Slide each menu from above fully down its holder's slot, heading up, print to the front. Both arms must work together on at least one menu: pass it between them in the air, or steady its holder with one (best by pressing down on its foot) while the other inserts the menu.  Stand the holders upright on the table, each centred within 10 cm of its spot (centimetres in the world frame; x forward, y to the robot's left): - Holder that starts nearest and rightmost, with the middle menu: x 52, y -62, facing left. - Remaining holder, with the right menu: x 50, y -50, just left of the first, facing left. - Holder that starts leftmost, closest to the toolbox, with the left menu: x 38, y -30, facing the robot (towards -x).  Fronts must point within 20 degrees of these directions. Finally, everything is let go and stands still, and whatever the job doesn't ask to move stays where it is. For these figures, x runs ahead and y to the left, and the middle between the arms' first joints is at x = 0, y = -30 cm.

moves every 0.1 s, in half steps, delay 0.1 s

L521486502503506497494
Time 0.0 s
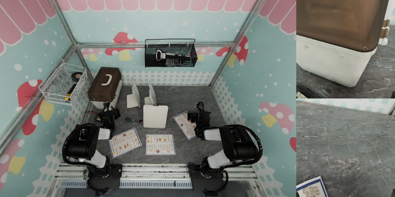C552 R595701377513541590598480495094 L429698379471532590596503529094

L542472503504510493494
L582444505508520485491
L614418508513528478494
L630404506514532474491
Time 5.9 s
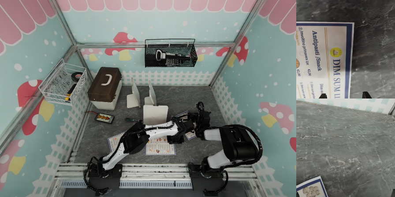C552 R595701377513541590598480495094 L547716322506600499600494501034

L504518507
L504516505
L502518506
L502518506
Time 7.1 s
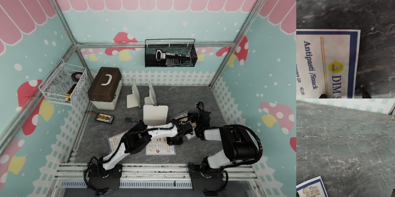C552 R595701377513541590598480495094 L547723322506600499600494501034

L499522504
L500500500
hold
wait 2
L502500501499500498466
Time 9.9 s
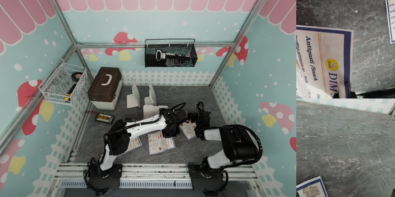C552 R595701377513541590598480495094 L539688326527596505595473512008

L462332542510454452493
L463336547516448450493
L467340553519444449493
L467344561525438448493
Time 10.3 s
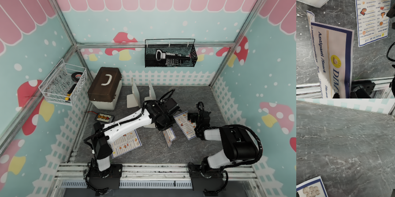C552 R595701377513542590598480495094 L534666332543588518583453531008

L467348569530434448493
R483490498501490502483 L467352575536430449493
R468480496499478504483 L466354580540428450493
R437458490501458510474 L464354580545426451493
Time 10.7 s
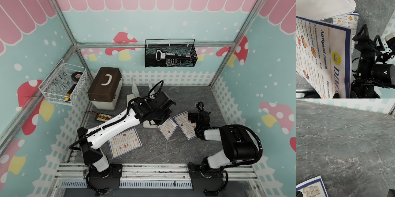C552 R595701377512542590598480496082 L530651339549577540564437544008

R411438487502442514483 L462354581549426451493
R391430480502430516476 L459352579554428454493
R384432476500426516484 L458348576557428458493
R379430467498424517484 L454348575557430460493
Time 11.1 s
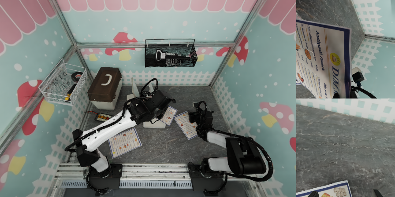C552 R583692374486540591597486521049 L526639350540561569539421547008

R379428458498422517492 L452352575558432461493
R378424446500420516500 L457376570554440469493
R377422438501418518500 L460398565547446475493
R378418425501418518500 L464414551539456477493
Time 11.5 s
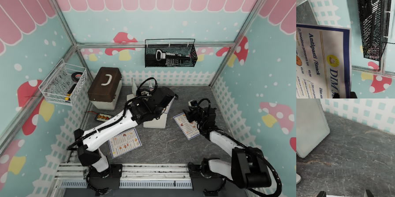C552 R568682370453537580585494553038 L522626360522538590519408535008

R382414418501418518500 L466422542534464480493
R400422421502428516500 L469432529528476482493
R419434431502440514500 L471442524523482485493
R449458450501460510500 L476454517517488487493
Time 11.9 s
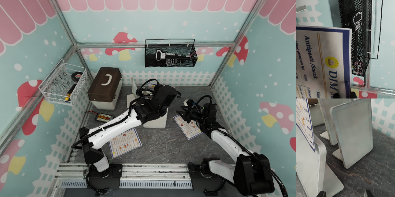C552 R551670360423530556559500581038 L520620366509525596509404525008

R470470467500474506500 L478466512514490490493
R482476480501484504500 L483472507511494493493
R489474489503490503500 L483472507511494493493
R490474492505492503500 L483470505510496491493
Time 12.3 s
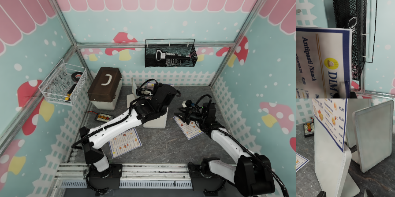C552 R548670356418530549552503585038 L519620367508523597508403523008

R490474494507494502500 L483470505508496492493
R492476494506494500500 L483470505508496492493
R495484495 L482468503508496492493
R498494499 L485472500507498494493
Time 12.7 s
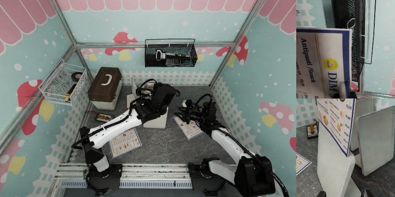C552 R547667356417528548550501587038 L519619368507522597507403521008

L489478497505498495493
R500504500 L491484496
L495494497
hold
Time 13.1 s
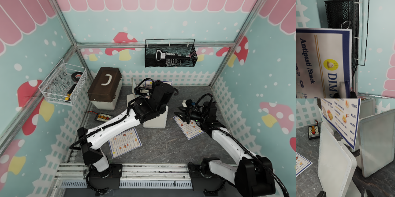C552 R547666356416528547549501587038 L517616367506519598504402519008

hold
hold
hold
hold
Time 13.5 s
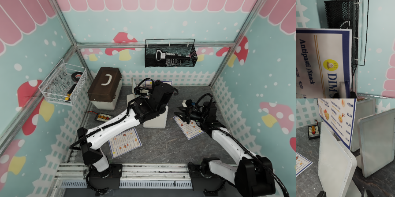C552 R547666355416528547549501587038 L517616367506519598504402519008

hold
hold
hold
hold
hold
